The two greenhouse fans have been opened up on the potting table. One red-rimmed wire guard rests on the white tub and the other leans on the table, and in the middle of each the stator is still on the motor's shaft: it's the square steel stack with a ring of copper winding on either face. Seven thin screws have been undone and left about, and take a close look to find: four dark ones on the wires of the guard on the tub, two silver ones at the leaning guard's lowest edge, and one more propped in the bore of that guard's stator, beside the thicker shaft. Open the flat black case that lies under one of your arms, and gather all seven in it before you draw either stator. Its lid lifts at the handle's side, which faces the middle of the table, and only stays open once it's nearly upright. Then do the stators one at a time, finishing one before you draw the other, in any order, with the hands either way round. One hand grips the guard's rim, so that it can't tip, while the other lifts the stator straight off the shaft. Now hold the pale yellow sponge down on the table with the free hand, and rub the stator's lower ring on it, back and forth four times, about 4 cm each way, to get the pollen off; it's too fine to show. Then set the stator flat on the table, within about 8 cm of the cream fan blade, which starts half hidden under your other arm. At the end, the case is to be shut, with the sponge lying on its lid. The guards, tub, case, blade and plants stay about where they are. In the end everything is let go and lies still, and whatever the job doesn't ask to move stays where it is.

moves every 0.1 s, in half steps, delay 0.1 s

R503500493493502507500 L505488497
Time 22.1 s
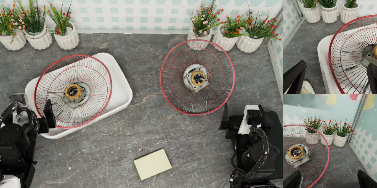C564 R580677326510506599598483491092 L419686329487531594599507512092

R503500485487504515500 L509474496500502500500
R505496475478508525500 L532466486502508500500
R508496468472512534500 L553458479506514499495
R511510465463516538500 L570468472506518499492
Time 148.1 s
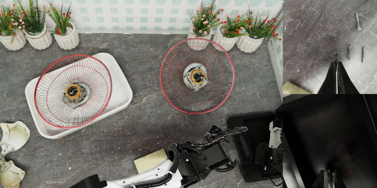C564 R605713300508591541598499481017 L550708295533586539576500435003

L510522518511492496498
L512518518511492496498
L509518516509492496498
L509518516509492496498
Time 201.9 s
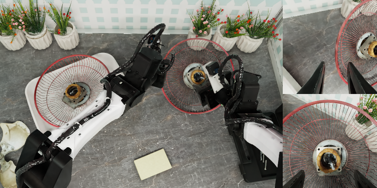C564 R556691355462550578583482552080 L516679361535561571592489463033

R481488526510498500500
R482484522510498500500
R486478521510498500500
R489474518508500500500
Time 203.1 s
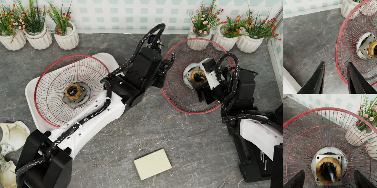C564 R554690359461547579582479553080 L516679361535561571592489463033

hold
hold
R499510504 L505510503
R498520509500502498500 L510520508
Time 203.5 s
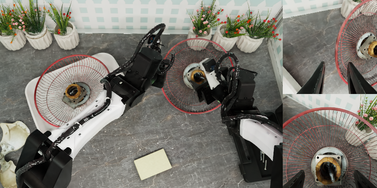C564 R554690359461546580582479553080 L516679361535561571592489463033

R495532515499502496500 L518536517
R496540519501502494500 L525548526500500498500
R498536521 L527542531
R500530520 L527526533505500495500
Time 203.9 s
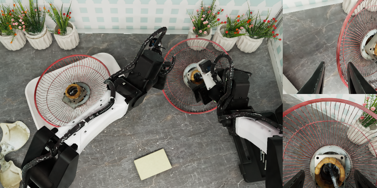C564 R553696361462548579583479552080 L518687363534563570592490463033

R500522520 L525506534507500493500
R500514518 L525496532507500493500
R498508513 L519490525507500493500
R499502506 L513488516505500495500
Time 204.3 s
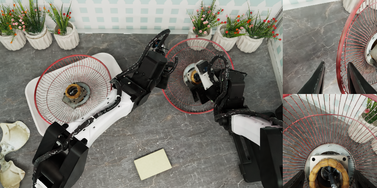C564 R553701364463548579583478552080 L520692366535562570592490463033

L508488511
L508488509
L508488509
L508490509
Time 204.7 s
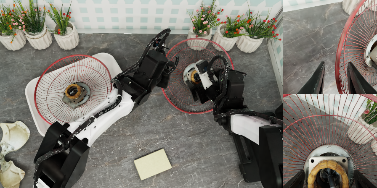C564 R553701364463547580583478551080 L521691367535562571592490463033

L506492509
L505494505
hold
R500502500500500500465 L500500500500500498474
